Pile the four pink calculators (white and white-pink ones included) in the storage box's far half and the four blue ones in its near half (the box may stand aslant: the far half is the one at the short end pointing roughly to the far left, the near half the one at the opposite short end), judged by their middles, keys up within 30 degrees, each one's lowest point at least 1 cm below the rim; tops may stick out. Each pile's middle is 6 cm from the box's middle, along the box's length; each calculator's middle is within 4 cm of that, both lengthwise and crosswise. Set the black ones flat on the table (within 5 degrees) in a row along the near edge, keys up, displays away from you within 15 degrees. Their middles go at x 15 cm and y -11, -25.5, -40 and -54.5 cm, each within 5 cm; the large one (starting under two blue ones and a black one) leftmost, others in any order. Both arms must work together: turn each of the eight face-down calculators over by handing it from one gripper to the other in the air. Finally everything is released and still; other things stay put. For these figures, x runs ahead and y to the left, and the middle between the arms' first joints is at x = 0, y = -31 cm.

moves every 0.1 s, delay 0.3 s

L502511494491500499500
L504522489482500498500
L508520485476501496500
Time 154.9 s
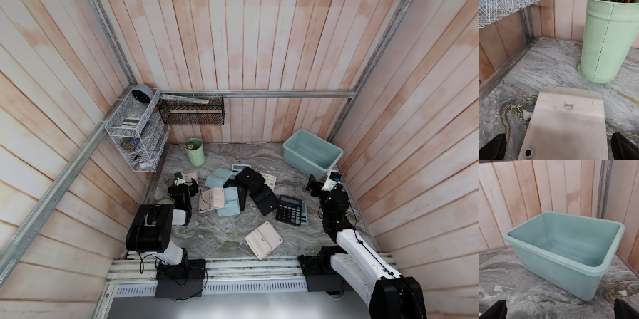C550 R597669365514513598599508485087 L426698374469533589595502532088

L512510485475502495500
L520502483474503493500
L524501478472504492500
L530503471468505490500
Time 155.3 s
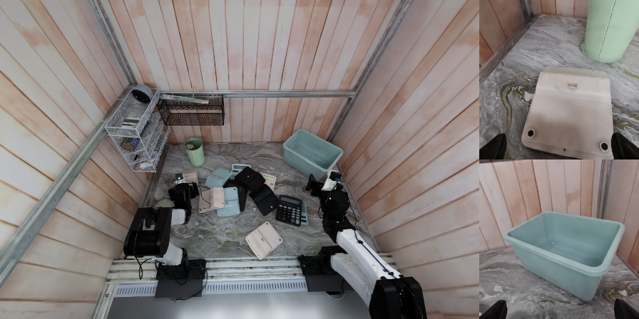C550 R597669365514513598599508485087 L427703371469547583595506532088

L533503464466505489500
L540501459463506487500
L545500454460506487500
L551498452457506487500
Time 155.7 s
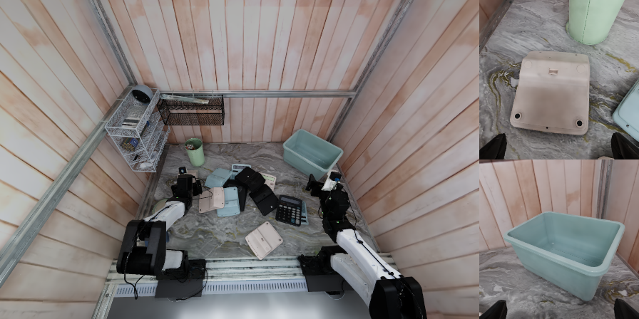C550 R597669365514513598599508485087 L434699370478566572597504525088

L554502449452506488500
L553506453452505491500
L551505457453505494500
L541503468464505497500
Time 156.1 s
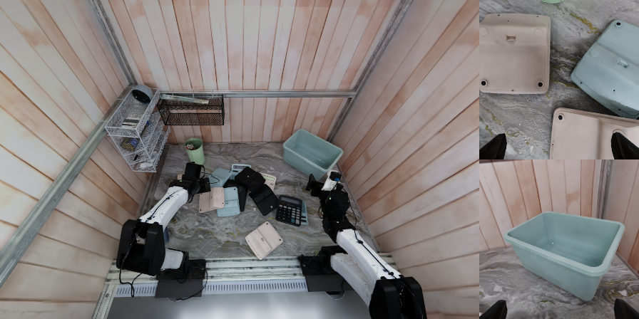C550 R597669365514513598599508485087 L450694364494587549599498516088

L533501478474504499500
L517500482483502500500
L508498486489501501500
L502499488492500501500
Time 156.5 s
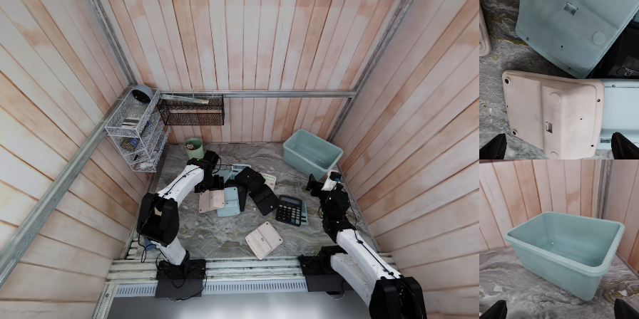C550 R597669365514513598599508485087 L467695361504599515599495509088

L500499490494500501500
L500499491495499501500
L500499492496500501500
L500499492496500501500
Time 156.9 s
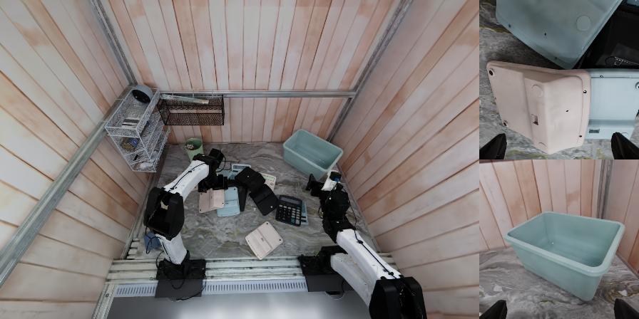C550 R597669365514513598599508485087 L471695359504600507600495507088

L500499493497500501500
L500499494497500501500
L500500496
L500500498
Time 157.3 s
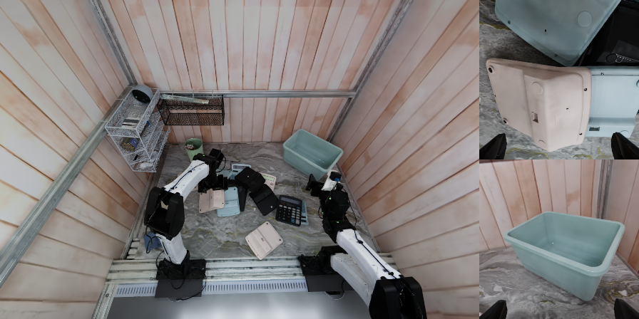C550 R597669365514513598599508485087 L471695359504600505600495507088

hold
hold
hold
hold
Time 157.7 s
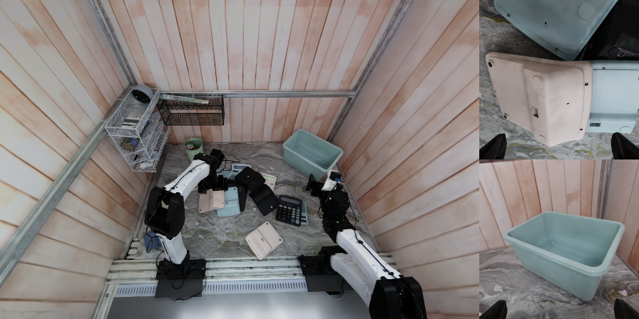C550 R597669365514513598599508485087 L471694357504600503600496508088

L503506504503499498500
L505513507505499497500
L504521504504499497500
L503525500503500498500
L502522500
L502518501503500499500
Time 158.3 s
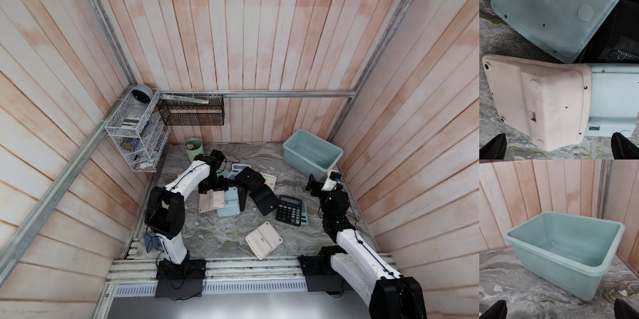C550 R597669365514513598599508485087 L471697358504600504600495508088

L502514503503500499500
L502513504
L501513503
L500515501
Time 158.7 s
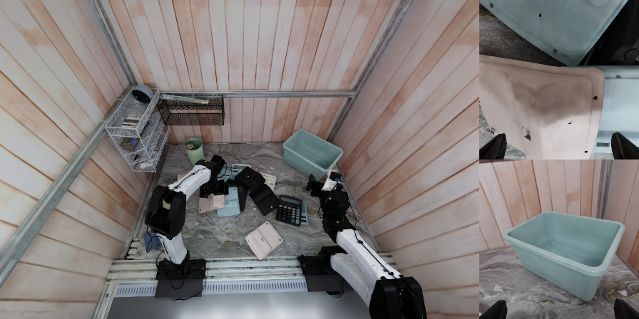C550 R597669365514513598599508485087 L472703357505600504600495508088

L500514499
L499512499499500500500
L499509499
L499507499
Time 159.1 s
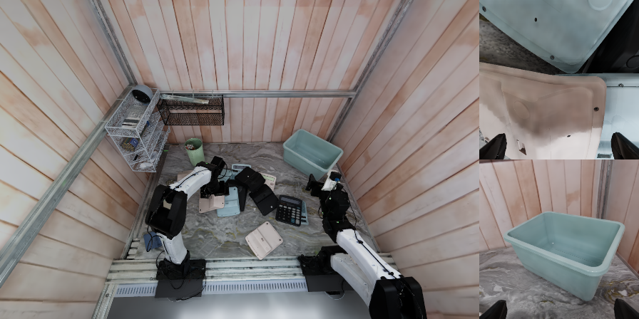C550 R597669365514513598599508485087 L472706357505600505599494508088

L499505500
L499504500
L499504500
L499504499
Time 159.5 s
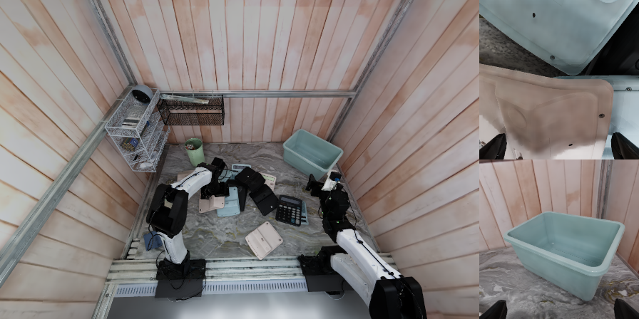C550 R597669365514513598599508485087 L472708357505600504600494508088

L499503499
hold
hold
hold
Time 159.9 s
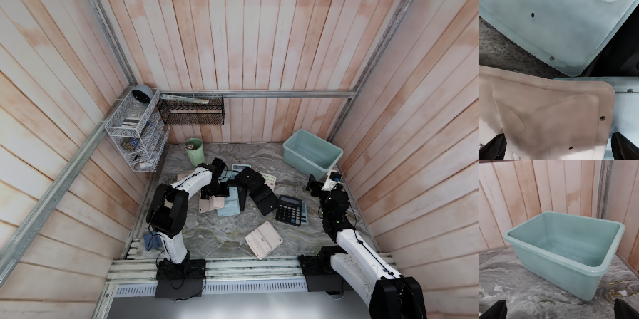C550 R597669365514513598599508485087 L472708357505600504599494508088

L499501499
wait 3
R490506501494493500500 L500501499500500500468
R480512502488487499500 L500501499500500500468
R469508502484480500486 L501501498499500500478
R463498503484476501486 L500502497499500500478
R459489502485474502480 L499499494497500500478
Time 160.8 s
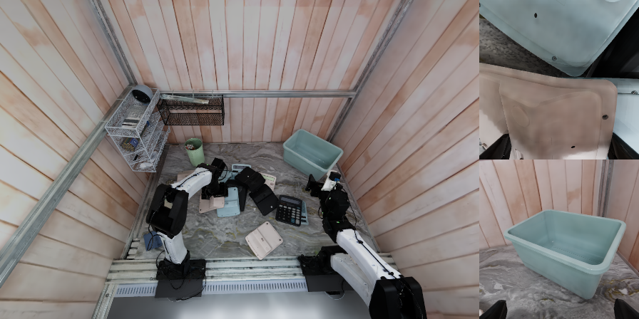C550 R596671365512516598599507486087 L472708357505600505600495508078

R457489499484473503487 L498496492496500501490
R456490495483472504483 L497484490496499501490
R455489492483472505489 L496473489495498502490
R454488488483471506493 L500455496500494502490
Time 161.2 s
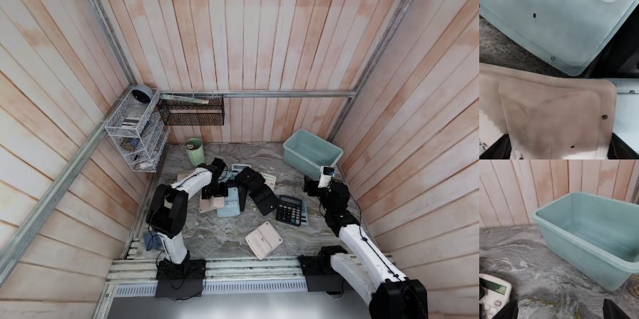C550 R587670366492530595599508506065 L472708357505600505600495508078

R454486486484471507500 L505438510508490501490
R453484484484471508500 L518426525519485497490
R452482483484471509500 L530419531526482493490
R453481483484472510500 L544414534532480486490
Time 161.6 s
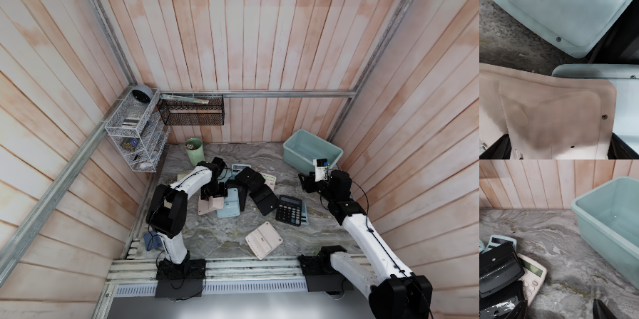C550 R576666366468542585595516528051 L472704355504600500599496511078

R454480483484472511500 L552412537536479481490
R455479484484473512500 L559412538537479473490
R455478484484473513500 L565410541539480466490
R455478486484474514500 L566409537537483460490
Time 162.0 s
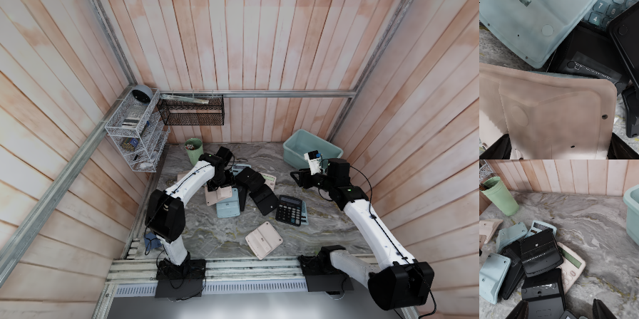C550 R563660364444550566583529548051 L483687362510598519596486522078

R455478488484474515500 L566406533536485456490
R457480492485476514500 L555419522530489460490
R460482495486478513500 L546429513525493466490
R468485496490482510500 L531441509520495475490
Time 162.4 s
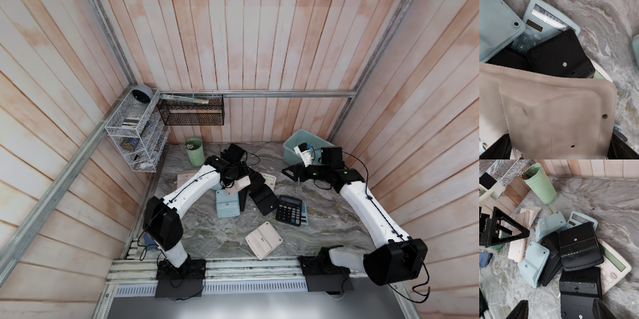C550 R550654364425551543566547559051 L503672369530584546585455527078

R474487497493486508500 L520447507517496482490
R483489495496491506500 L510449508515496486490
R488491495498493504500 L504451508514496489490
R493492495499495503500 L501452507513497490490
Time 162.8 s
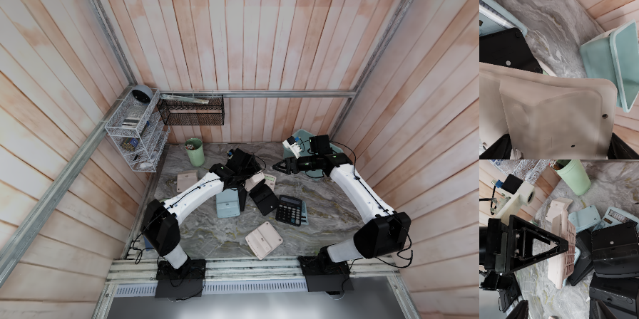C550 R539651365414547522549560563051 L516667370545569557571434524078

R494493496500496503500 L500454507513497491490
R495494496500496502500 L500454506513497491490
R495494496500497502500 L500454506512497492490
R496495497500497502500 L501458506511498492490
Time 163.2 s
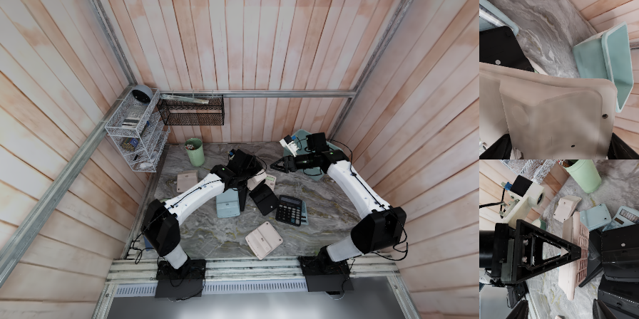C550 R537650365413545518545563563051 L518666370547566559568431524078

R497497498 L502469505508498494490
R498498499 L503481504505499497490
L503492503
L502498501
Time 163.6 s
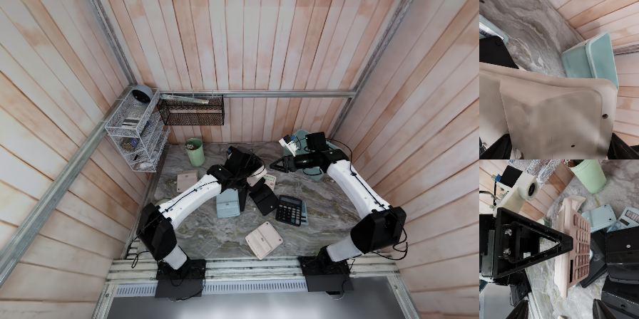C550 R536649364411544516543564564051 L517658371549559564564426520078

hold
L500503500
L500503500
L501503500
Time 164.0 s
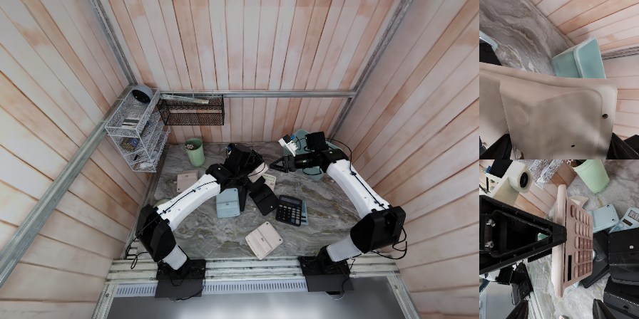C550 R535649364411543515542564564051 L518654372549555567562423517078

L501503500
L500504500
L500505500
L500505499
L500506500
R496502507501503499500 L500505500
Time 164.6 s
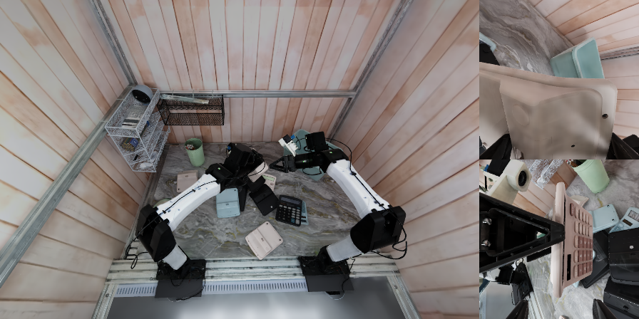C550 R535649364411543515542564564051 L518653372550555567562423517078

R492503513502507498500 L500505500
R483506514502507498500 L500505500
R477511514502508497500 L500504500
R477516508500506497500 L500503500
R480519504498504497500
R489516505498504497500
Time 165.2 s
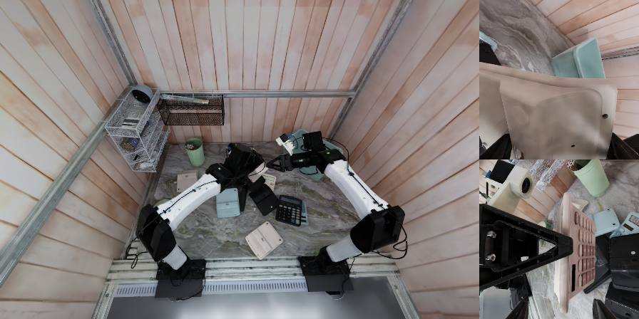C550 R531648365411543517543563565051 L518654372549555567562424517078

R496513506499504498500
R500511506499504498500
R501510506499504498500
R501509505499503499500
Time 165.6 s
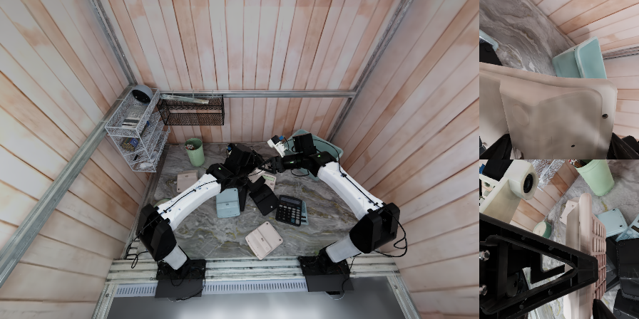C550 R524650364412545516544562565051 L518654372549556567562424518078

R501509505500503499500
R501509505500503499500
R502508504
R501504502
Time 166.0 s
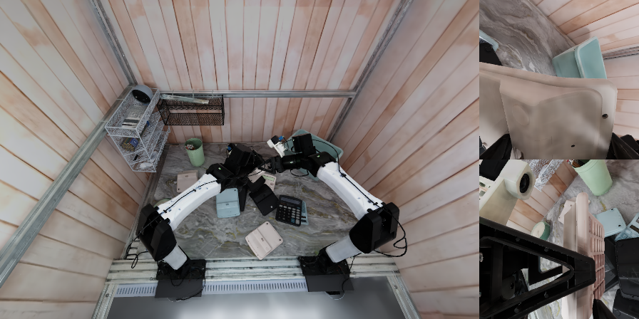C550 R524651365412545517544562564051 L518654372549556567563424517078

R501502501
hold
hold
hold
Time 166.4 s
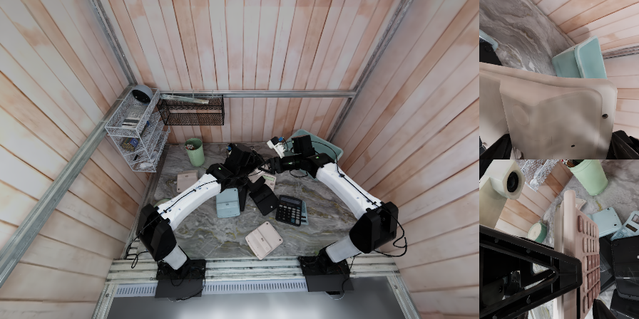C550 R524653366413546519546562563051 L518654372549556567563424517078

hold
hold
R500498499500500500460
R500499499500500500460
R500499499500500500468
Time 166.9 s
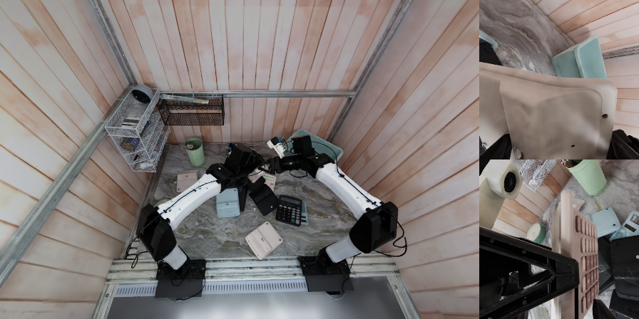C550 R524653366413546519547562563051 L518654372549556567563424517078

R499497497500498501486
R499497497500498501486
R499497497500498501486
R499497497
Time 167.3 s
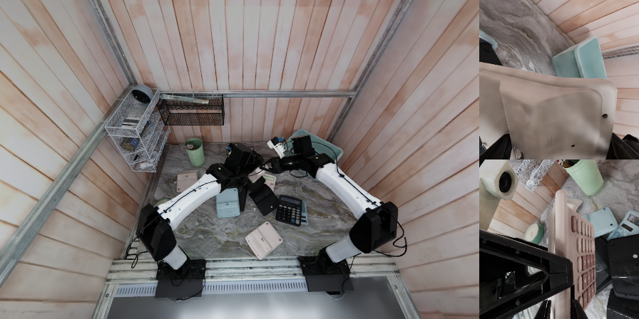C550 R525654366414547520548561563015 L518654372550556567563424517078

R499497497
R499497498
R499497498
R499497497 L500500500500500500514
R499497498 L499500499500500500510
R499497498 L497500497500500500509
R499496500 L494499494499500501500
R503497502503499499490 L487497486501502506500
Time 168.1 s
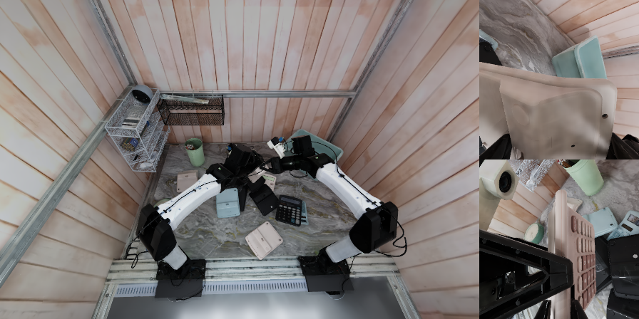C550 R525654366414547520548562562015 L518654372550556566563424517082

R506498504505499497490 L480494478503505510500
R520498514511501491490 L474498472508511519500
R534498525516503486490 L471504470512516527500
R553497541520506481490 L472520471513520536500
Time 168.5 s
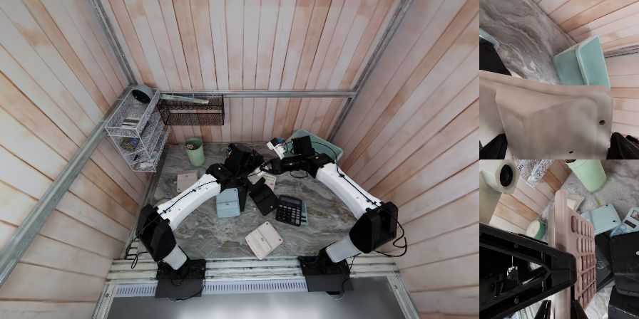C550 R525654365414547517547562563015 L518654371549557566564425516086

R566498551523509476490 L475534473513524542500
R573502554522509472490 L477543474513526545500
R575505553521509470490 L476545474512528546500
R577508552518507468490 L475542474512529545500
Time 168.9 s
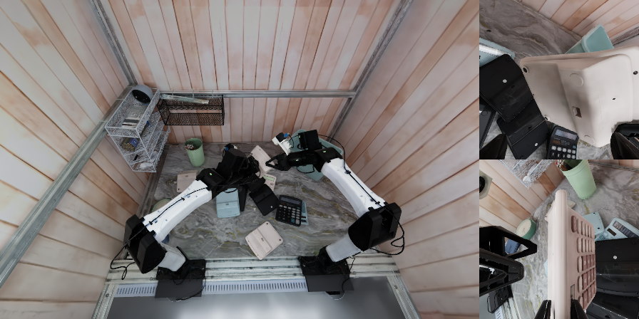C550 R533649371417551524551548571015 L511654364546559566580441497086

R579511551516507466490 L475539475512530545500
R580515551513506465490 L475539475511531544500
R581518549511505464490 L475540475510532544500
R581522548508504464490 L474541475509532544500
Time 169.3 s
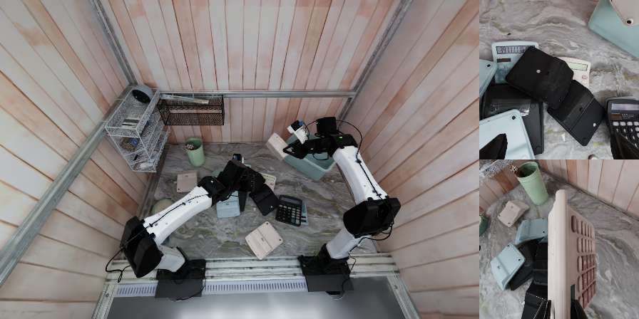C550 R555646388432560543564519575015 L505668358536570562593480469086

R582525547506504464490 L474541475508532544500
R576527543504505467490 L473541476507532543500
R571527539503505470490 L473540476506532543500
R556523529502506477490 L473539476505530540500
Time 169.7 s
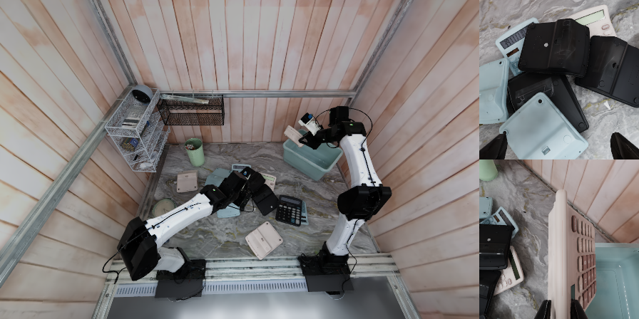C550 R577647404452570554567489573015 L500681351524578558578521441086

R543516522501506483490 L475536476504529538500
R530511512500506489490 L479530479502522530500
R522506509501506492490 L483524483501517523500
R517507504499505494490 L488515489500510514500
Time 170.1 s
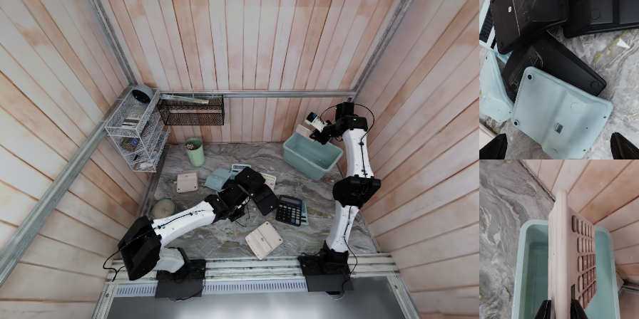C550 R593652416469575559563470571015 L494694343510582556541548422086

R517507504499506494490 L491511492500505509500
R517507504499506494490 L493507495499502506500
R517507505499506494490 L494506495499501504500
R515507505499506495490 L493506495499500504500
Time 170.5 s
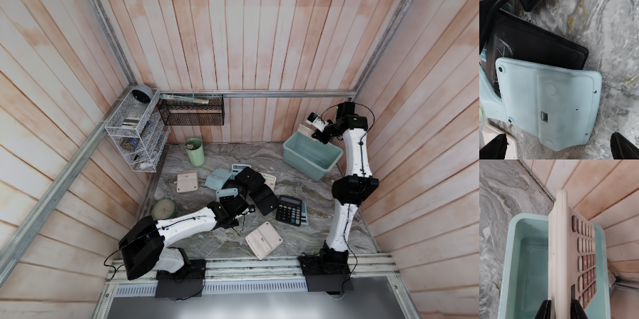C550 R595653418472575559562467571015 L491700339503583556516555418086

R512506505500504496490 L493506495499500504500
R507503503500503498490 L493506495498500504500
R503500503 L494506495498500503500
L494506495498500503500
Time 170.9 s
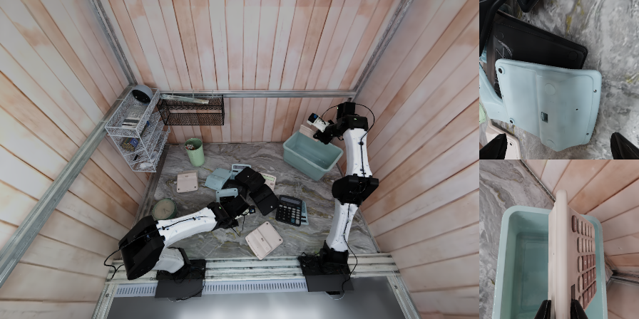C550 R598654418476577559563466570015 L491701339503582556514556418086

L495505495498499503500
L496503497
R499498501 L497502498
R499498500
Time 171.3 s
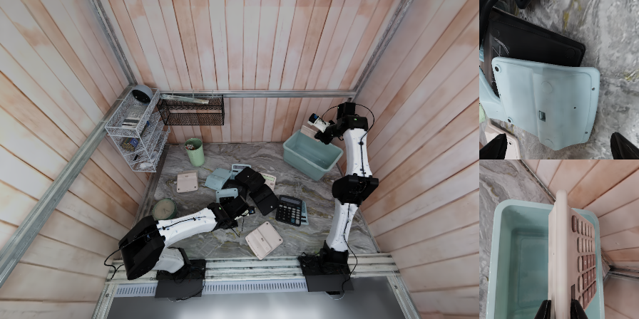C550 R600655419479578560564464569015 L490701338502583556513555418086

R499499500
hold
hold
hold
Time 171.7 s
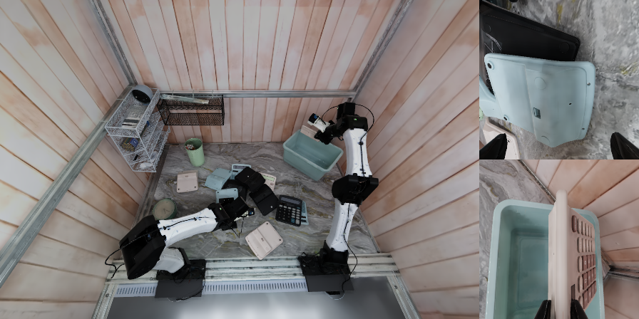C550 R600655419479577560564464568015 L489702337500584555511555417086

R499500498 L501499501
R498500498 L501499501
R498500498 L501499501
R498500498 L501499501
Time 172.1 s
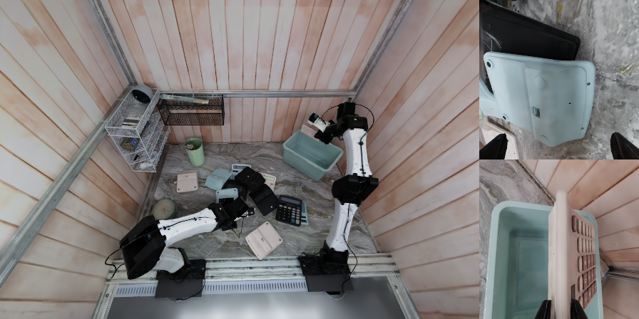C550 R600655419479577560564464568015 L489702337500584555512554417086

R499498499 L501499501
R499495499
R499494499
R499495499
R501496500502498499490 L507503505502502497500
